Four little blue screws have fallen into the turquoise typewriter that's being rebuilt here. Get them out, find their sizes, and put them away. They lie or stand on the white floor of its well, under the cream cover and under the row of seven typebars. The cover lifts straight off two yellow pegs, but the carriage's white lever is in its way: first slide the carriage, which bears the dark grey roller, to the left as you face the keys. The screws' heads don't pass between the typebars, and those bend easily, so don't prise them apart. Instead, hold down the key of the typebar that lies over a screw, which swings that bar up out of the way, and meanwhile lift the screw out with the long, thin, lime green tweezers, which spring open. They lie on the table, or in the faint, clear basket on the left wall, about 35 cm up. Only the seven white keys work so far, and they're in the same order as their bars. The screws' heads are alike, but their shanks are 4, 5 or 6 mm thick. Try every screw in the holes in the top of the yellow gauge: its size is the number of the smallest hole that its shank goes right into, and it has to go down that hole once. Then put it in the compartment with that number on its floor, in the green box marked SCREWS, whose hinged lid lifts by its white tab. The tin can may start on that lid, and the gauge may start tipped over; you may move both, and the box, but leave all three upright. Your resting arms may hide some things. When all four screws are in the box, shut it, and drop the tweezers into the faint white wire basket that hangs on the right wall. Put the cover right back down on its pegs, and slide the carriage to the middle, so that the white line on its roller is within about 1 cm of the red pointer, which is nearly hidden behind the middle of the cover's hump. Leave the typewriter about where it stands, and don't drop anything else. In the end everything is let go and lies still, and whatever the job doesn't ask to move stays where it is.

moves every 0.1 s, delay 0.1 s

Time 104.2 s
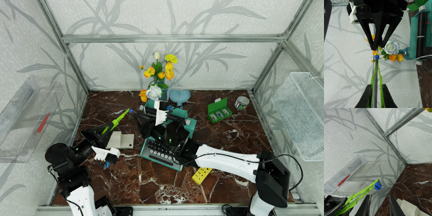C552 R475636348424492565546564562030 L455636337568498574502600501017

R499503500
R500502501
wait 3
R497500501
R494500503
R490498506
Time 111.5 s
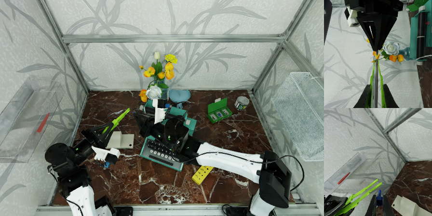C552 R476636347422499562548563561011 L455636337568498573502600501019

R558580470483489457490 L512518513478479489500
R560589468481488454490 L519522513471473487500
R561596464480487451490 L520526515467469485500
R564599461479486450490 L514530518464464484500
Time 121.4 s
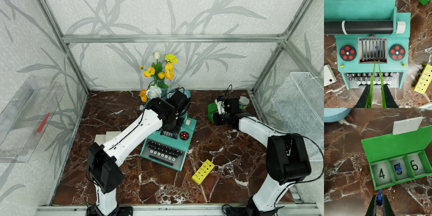C552 R579701390494578563599495516011 L511671354514593534594499465019

R498499525510503505490
R495491516508501504490
R495488513507500503490
R496490510506500503490
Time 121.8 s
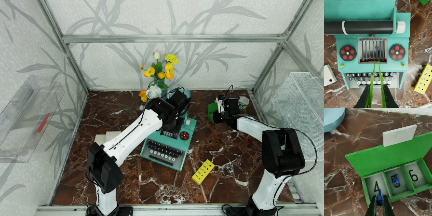C552 R580704396494574567599496513011 L511671354514593534594499465019

R496491509505500503490
R496492508504500503490
R496493507504500503490
R497494506503501502490
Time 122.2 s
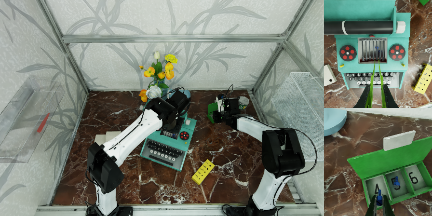C552 R580703397493573569599497513011 L511671354514593534594499465019

R498495505503501502490
R499497503
R499498502
hold
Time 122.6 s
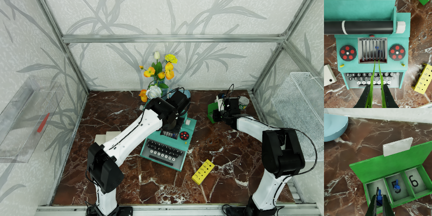C552 R579701398493570571599499512011 L511671354514593534594499465019

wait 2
R496504501
R493508501
R492515502
R493519501
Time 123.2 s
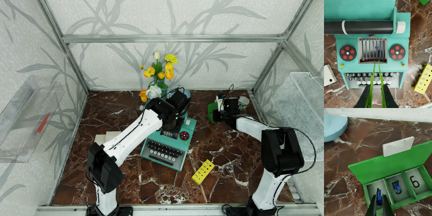C552 R579703399493571571599499511011 L511671354514593534594499465019

R494521500501500499504
R496522497500500499490
R499520495
R499516494499500499504
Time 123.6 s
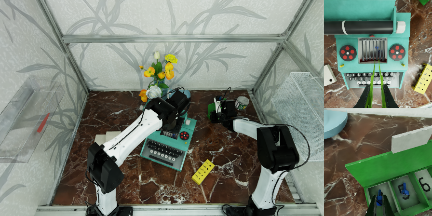C552 R577708400492570571599500512011 L511671354514593534594499465019

R499510495
R499507495499500499490
R500507495499500498514
R500508494
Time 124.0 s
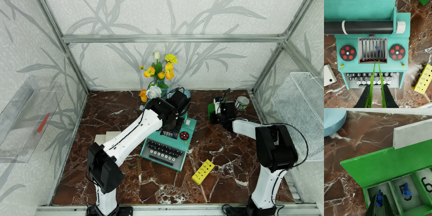C552 R577710400491569571599500512012 L511671354514593534594499465019

R500508494
R500509493498500498490
R500508494498500498490
R500506496498500499494
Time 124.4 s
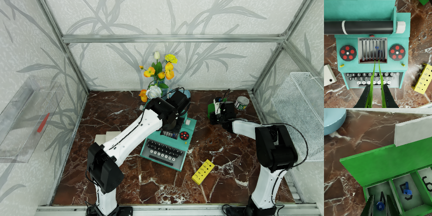C552 R577710399492570571599500512017 L511671354514593534594499465019

R500504497
R500503497
R500503497
R500496495
R501489492497500499500
R498477483497502500485
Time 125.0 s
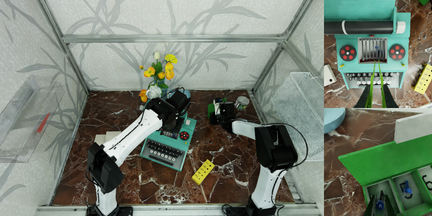C552 R577711399493570571599499511014 L511671354514593534594499465019

R495465474498503500485
R485462457500506501500
R478466444502509502500
R472477432501510503500
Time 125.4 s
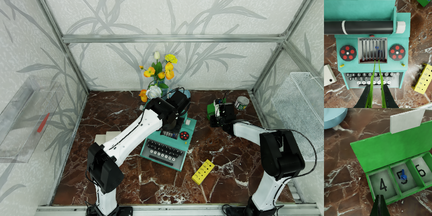C552 R575706389496573569600497509002 L511671354514593534594499465019

R472483430500511503498
R477483434501514503498
R480481436503517502498
R478481437503518502498
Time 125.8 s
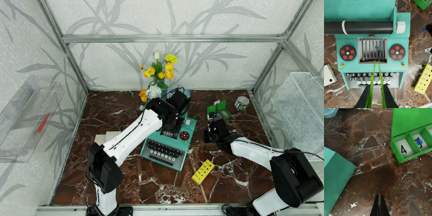C552 R561704365498575567600498506002 L511671354514593534594499465019

R477483437503519502498
R474484441503520501498
R473486443503520501498
R464484455504520500498
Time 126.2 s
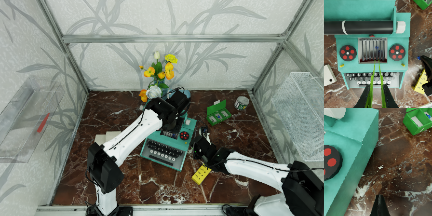C552 R546702343502575566600498499002 L511671354514593534594499465019

R456483467505520500498
R449484482506519499498
R446484491506517499498
R444486505506515500498
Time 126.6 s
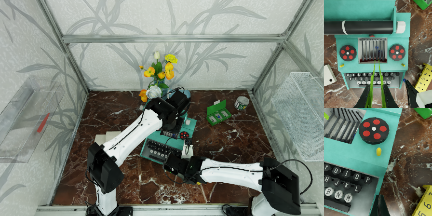C552 R526700331510574566599496489002 L511671354514593534594499465019

R441488513506512501498
R462502514506509500498
R482515511505506498498
R502516506503504496498
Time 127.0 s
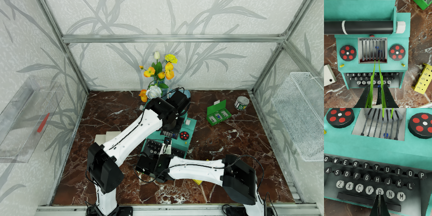C552 R505702333513572568598501480002 L511671354514593534594499465019

R505508505503503497498
R505500505503503499498
R505497505503503499498
R506498504503502498498
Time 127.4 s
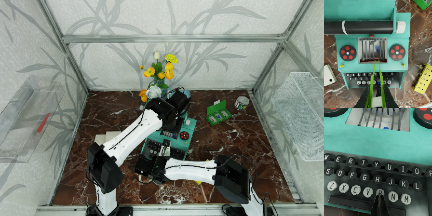C552 R504706333516572568598499478002 L511671354514593534594499465019

R506498504502502498498
R506498504502502498498
R506498503502502498498
R506498503502501498498
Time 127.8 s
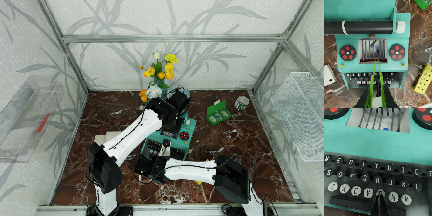C552 R504706334516571568597500478002 L511671354514593534594499465019

R505499503
R504500502
R503500500
R502500499
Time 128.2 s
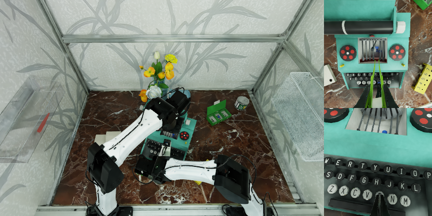C552 R505706334517570570597500477002 L511671354514593534594499465019

hold
hold
hold
R500503499
